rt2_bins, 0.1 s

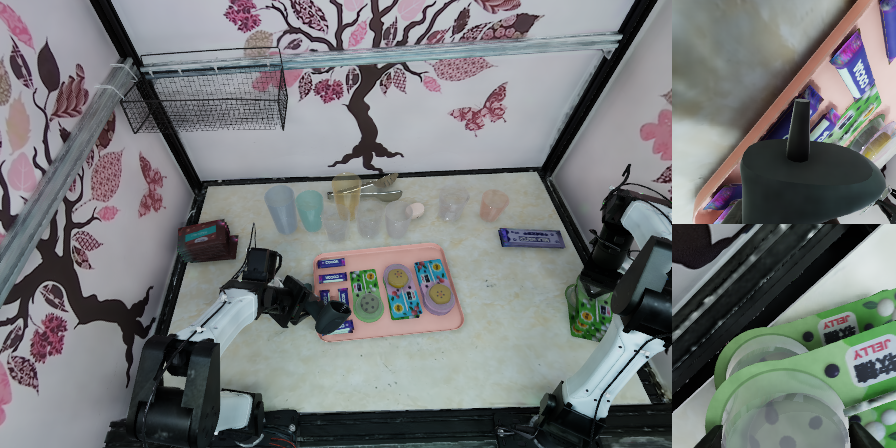R 306 -495 78, -18 -17 -97, -77 63 3, 64. L 261 187 66, 27 -56 -78, 69 -45 57, 33. Camera -120 76 886, 60 5 -79, 2 -100 -5

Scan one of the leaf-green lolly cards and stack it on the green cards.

0 128 128 126 128 128 128 103 128 128 128 128 128 128 255
